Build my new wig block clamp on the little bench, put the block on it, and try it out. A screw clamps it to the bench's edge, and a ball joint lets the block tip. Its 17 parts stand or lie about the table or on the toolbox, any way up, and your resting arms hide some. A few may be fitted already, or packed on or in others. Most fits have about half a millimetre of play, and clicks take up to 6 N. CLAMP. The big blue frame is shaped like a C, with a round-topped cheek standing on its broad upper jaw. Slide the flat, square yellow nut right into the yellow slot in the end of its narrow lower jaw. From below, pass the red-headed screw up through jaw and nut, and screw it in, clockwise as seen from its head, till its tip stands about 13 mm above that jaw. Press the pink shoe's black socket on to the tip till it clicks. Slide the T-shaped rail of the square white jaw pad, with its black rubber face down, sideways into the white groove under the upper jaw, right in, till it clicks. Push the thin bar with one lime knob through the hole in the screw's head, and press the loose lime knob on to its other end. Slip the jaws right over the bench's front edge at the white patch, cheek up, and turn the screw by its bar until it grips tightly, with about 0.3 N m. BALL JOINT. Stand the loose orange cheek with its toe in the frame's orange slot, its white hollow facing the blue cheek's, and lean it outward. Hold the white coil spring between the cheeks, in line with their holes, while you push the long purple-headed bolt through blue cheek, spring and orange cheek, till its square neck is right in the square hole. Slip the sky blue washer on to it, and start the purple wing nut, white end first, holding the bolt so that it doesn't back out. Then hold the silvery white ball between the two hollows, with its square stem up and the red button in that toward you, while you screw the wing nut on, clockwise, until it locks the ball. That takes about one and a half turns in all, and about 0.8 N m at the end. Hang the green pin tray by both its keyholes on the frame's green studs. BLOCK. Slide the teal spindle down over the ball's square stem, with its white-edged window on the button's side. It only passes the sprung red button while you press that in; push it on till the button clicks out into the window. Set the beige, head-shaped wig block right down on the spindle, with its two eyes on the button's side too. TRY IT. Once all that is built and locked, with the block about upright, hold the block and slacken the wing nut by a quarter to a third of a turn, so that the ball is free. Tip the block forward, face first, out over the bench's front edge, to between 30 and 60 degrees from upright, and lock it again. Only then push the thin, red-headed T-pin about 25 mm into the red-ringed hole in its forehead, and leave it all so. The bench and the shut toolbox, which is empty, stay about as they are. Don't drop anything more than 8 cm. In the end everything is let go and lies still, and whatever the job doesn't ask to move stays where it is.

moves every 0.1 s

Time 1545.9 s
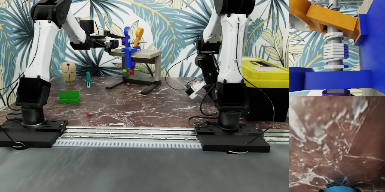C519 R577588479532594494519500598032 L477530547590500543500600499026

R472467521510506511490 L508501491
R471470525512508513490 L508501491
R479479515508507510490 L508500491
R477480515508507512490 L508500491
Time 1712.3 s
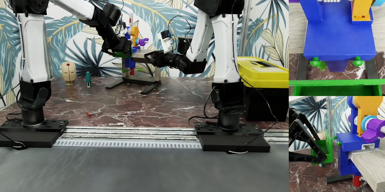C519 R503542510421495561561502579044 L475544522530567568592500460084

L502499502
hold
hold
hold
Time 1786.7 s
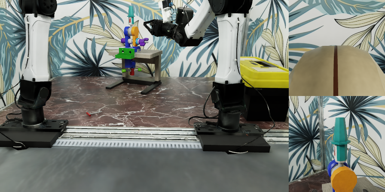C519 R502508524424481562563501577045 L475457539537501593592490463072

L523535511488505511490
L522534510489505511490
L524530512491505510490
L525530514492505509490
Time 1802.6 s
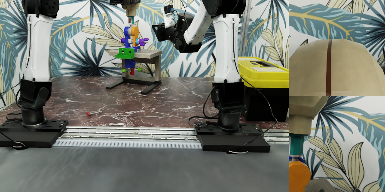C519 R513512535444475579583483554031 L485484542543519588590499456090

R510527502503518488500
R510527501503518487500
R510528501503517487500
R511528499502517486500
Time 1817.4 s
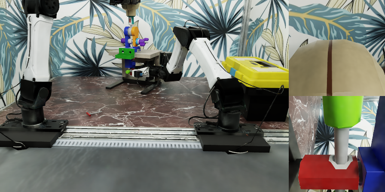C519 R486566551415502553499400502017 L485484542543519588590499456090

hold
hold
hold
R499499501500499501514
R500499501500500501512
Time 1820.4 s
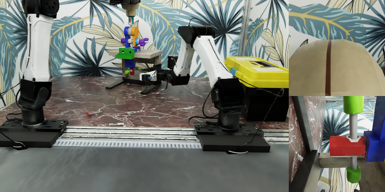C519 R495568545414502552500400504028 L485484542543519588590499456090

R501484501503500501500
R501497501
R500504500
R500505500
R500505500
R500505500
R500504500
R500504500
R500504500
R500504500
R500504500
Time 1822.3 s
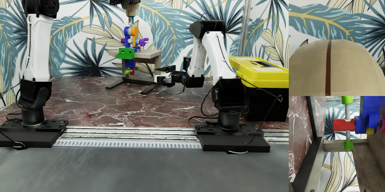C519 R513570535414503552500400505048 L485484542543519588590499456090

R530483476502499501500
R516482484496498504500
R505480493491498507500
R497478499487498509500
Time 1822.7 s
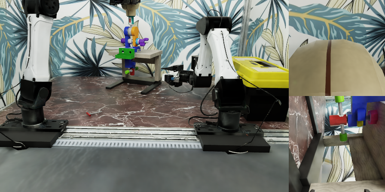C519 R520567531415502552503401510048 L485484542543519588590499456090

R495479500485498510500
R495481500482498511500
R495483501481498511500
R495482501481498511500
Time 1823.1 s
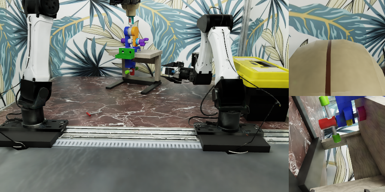C519 R520564531414502551513404526048 L485484542543519588590499456090

R495481501481498512500
R495479502481498512500
R494478502481498512500
R494477502482498511500
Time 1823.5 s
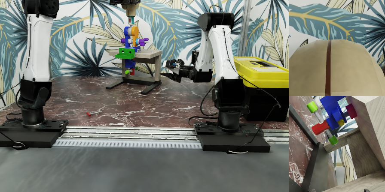C519 R520562531414502551523413543048 L485484542543519588590499456090

R494477502482498511500
R493477502482497511500
R493478501481497511500
R493478501481497511500
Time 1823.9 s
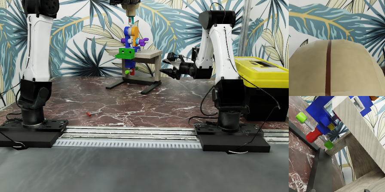C519 R520558532413502550531425558048 L485484542543519588590499456090

R493478500481497511500
R493477500482498511500
R493477500482498511500
R492477500482498511500
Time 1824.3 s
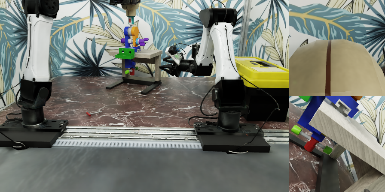C519 R520555532413503549537438569048 L485484542543519588590499456090

R492476500482497511500
R492476500482497511500
R492476499482497511500
R492476499481497511500
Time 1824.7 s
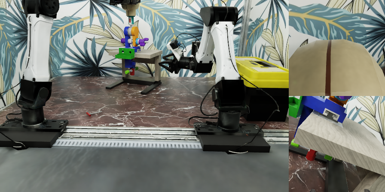C519 R519552532413502549543456579048 L485484542543519588590499456090

R492475498481497511500
R492475498482497511500
R492475498482498510500
R492475498482498510500
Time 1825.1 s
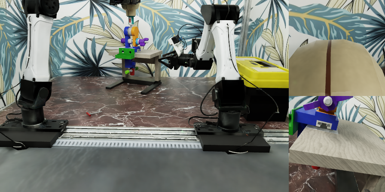C519 R519549532412503547546478586048 L485484542543519588590499456090

R492475498482497510500
R493475498482497510500
R493475498482497510500
R493475497482498510500
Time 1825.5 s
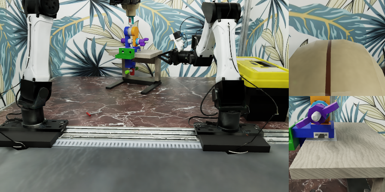C519 R518545532411503546546499589048 L485484542543519588590499456090

R493474497482498511500
R493474497483498511500
R492474497483497510500
R492474496483497510500
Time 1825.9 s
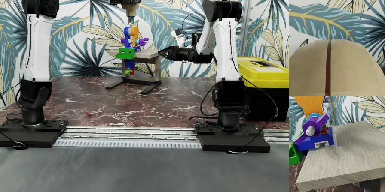C519 R518542532411503546545521587048 L485484542543519588590499456090

R492473496483497510500
R493472495483497510500
R493472495483497510500
R493473495483497510500
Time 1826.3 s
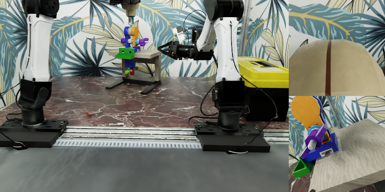C519 R518539531411503545542538582048 L485484542543519588590499456090

R493473495483498510500
R492473494483498510500
R492472494483497509500
R493472494484497509500
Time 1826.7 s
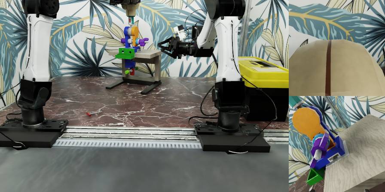C519 R517536530410503544537559572048 L485484542543519588590499456090

R493472494484498509500
R493472494484498509500
R493473493483498509500
R493472494483497510500
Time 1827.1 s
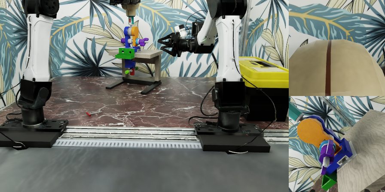C519 R517532529410503543531575559048 L485484542543519588590499456090

R494472493484497510500
R493471493485497509500
R493470492485498509500
R489474497490499507500
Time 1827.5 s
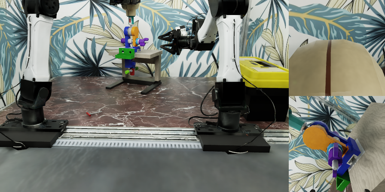C519 R517530529409503542524586546048 L485484542543519588590499456090

R484479502494500506500
R480488506498500504500
R479495507
R481500509
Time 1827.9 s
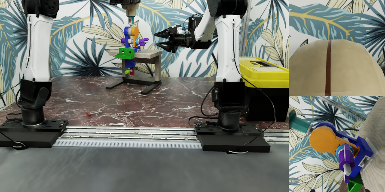C519 R512527528408501540519590540048 L485484542543519588590499456090

R487501509
R489500509
R490497508504501500500
R489496508504500500500
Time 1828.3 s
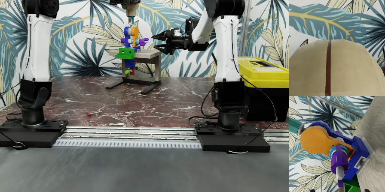C519 R509530529409502541519590538048 L485484542543519588590499456090

R488498507504500500500
R488499506504500500500
R488499506504500500500
R489498506504500500500
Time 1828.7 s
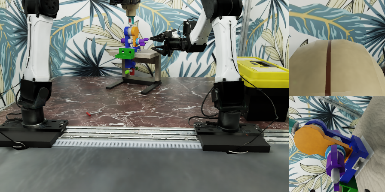C519 R507531530408502540518591538048 L485484542543519588590499456090

R492495506504501500500
R494493505504501500500
R495493504504501500500
R495492504504501500500
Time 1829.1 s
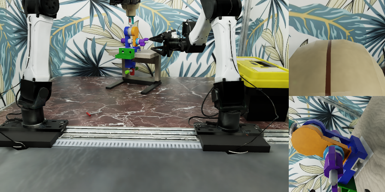C519 R506532531408502540519591538048 L485484542543519588590499456090

R495493504504500500500
R495494503504500500500
R497497502
hold
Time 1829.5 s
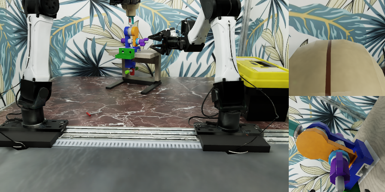C519 R505530531408501540518590540048 L485484542543519588590499456090

hold
hold
hold
hold
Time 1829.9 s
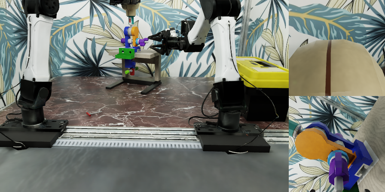C519 R505530531408501540518589541048 L485484542543519588590499456090

L500500502
L499500504
L499500504500499500495
L499500503500499500495
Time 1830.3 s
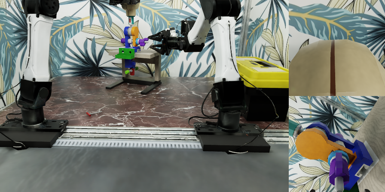C519 R505530531408501540519589541048 L484484542543519589590499457087

L500500503500500500492
L501500502500500500492
L501500502500500500492
L501500502500500500492
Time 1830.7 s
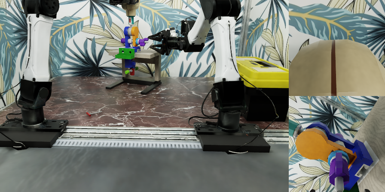C519 R505530532408501540519589541048 L484484542543519589590499457075

L501500502500500500492
L501500502500500500492
L501500502500500500492
L501500502500500500495
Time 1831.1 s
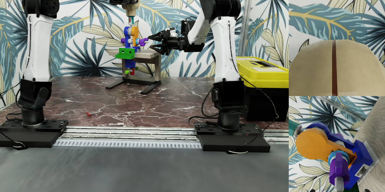C519 R505530532408501540519589541048 L484484543542519589590499457072

L500500502500500500495
L500500501500500500506
hold
hold
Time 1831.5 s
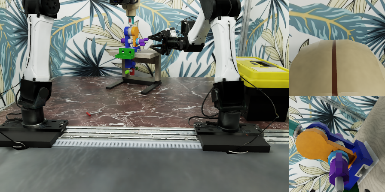C519 R505530532408501540519589541048 L484484543542519589590499457072

hold
R497501501
R495501503499501500500
R492501504
R491501504
R494501503
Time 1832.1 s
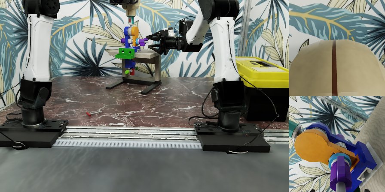C519 R502530532408500540518589542048 L484484543542519589590499457072

R495502503
R494502503
R495502503499500500500
R497503502
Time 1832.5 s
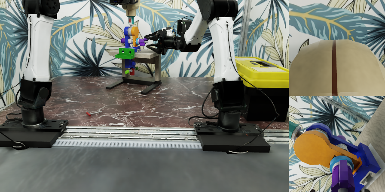C519 R500530533408500540518589542048 L484484543543519589590499457072

R499503502
R500502501
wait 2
R500502500
hold
R499502501
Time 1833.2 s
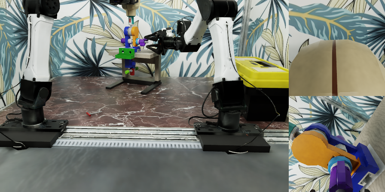C519 R500530533408500540518589542048 L484484543543519588590499457072

R497502503
R496501503
R494502503
R494502503
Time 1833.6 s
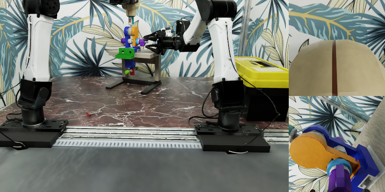C519 R499530534408500540518589542048 L484484543543519588590499457072

R494502503
R494502503
R494501503
R494501502
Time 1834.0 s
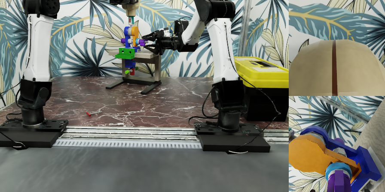C519 R497530535408500540518589542048 L484484543543519588590499457072

R494501503
R496502502
R498502501
hold
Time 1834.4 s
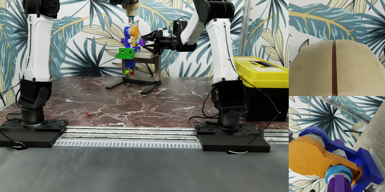C519 R496530535408500540518589542048 L484484543543519588590499457072

hold
hold
R499501500499500500460
R499501500500500500460
R499501500500500500473
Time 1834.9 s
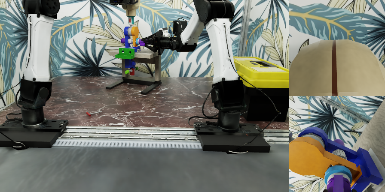C519 R496530535408500540518589541024 L484484543543519588590499457072

R499501500500500500478
R499501500500500500478
R499501500500500500478
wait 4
R500501500520501491490
R500501500541501482490
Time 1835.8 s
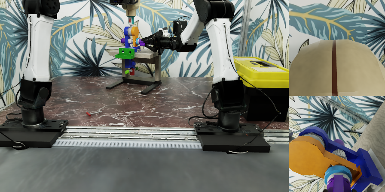C519 R496530535408500540521586546024 L484484543543519588590499457072

R501501499559501473490
R501501499570501468490
R501501499576502466490
R501501499579502464490
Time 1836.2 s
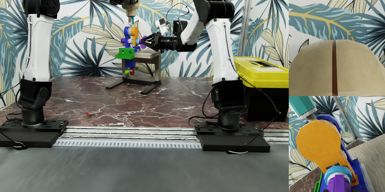C519 R496530535408501540537538585024 L484484543543519588590499457072

R501501499579502464490
R501500499579502465490
R501499499579501465490
R501499499579502465490
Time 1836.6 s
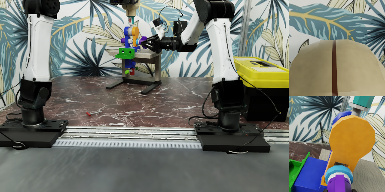C519 R497530535408501540538471588024 L484484543543519588590499457072

R501499499559501474490
R501499499538501483490
R501498499521501491490
R501498499512501495490
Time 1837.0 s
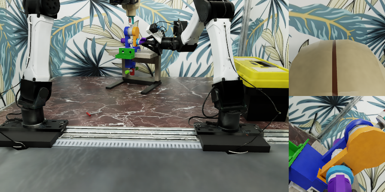C519 R497530535409501540528430565024 L484484543543519588590499457072

R501499499507501497490
R500499499505501498490
R501498499504501499490
R501498499504501499490
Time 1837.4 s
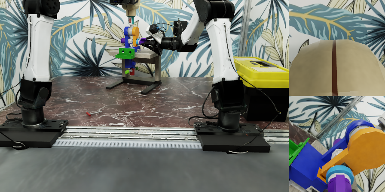C519 R497530535409501540527427563024 L484484543543519588590499457072

R501498499503501499490
R501498499503501499490
R501499499503501499490
R501498499503501499490
R500499499503500499490
R501498499503501499490
R501498499503501499490
R501498499503501499490 L500495496504500498500
R501499499503501499490 L500491493508500496500
R500499499503500499490 L498491490509500495500
R501498499503501499490 L496492487509500496500
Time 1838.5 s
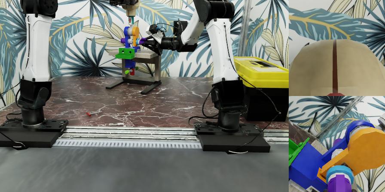C519 R497530535409501540527426562024 L484484543543513589590498457072

R501498499503501499490 L493493486509500496500
L492493484509500497500
L492494483508499497500
L493495482508499497500
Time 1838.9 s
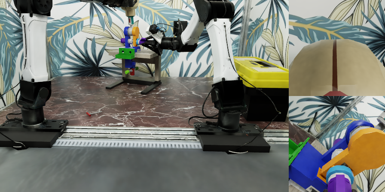C519 R497530535409501540526426562024 L483483540544504590590498456072

L492496482508499497500
L492496481508499498500
L492497481507500498500
L492498480507500498500
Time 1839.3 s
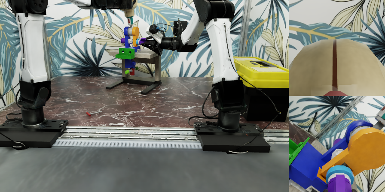C519 R497530535408501540526426562024 L481484537543495590590498457072

L492499480507500499500
L492499480507500499500
L493499480507500499500
L493500479506500499500
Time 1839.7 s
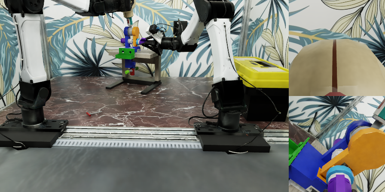C519 R497530535408501540526426562024 L479484534543486589590498457072

L493501479506500499500
L493502479506500499500
L493502480506500499500
L494502480506500499500
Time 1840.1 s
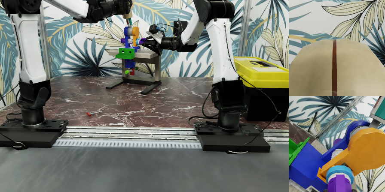C519 R497530535408501540526426562024 L478486530542478588590498457072

L494502481506499499500
L494503481507499499500
L494503482507500499500
L494504482506500499500
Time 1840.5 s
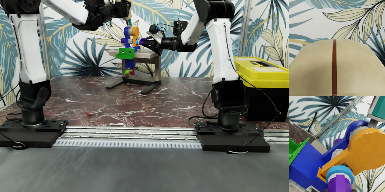C519 R497530535408501540526426562024 L476487527541471586590499457072

L494504482506500499500
L495505482506500499500
L496506484505500500500
L496506486504500500500
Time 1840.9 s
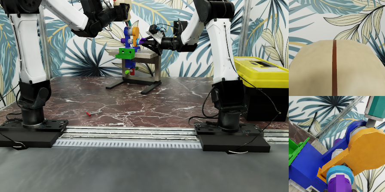C519 R497530535408501540526426562024 L475489525540466585590499457072

L497506487503500501500
L498507489503500501500
L499508490
L499509490
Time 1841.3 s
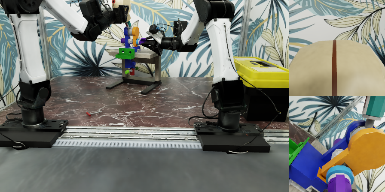C519 R497530535408501540526426561024 L474491523540463584590499457072

L500509492
L501508493
L501506494
L501506495
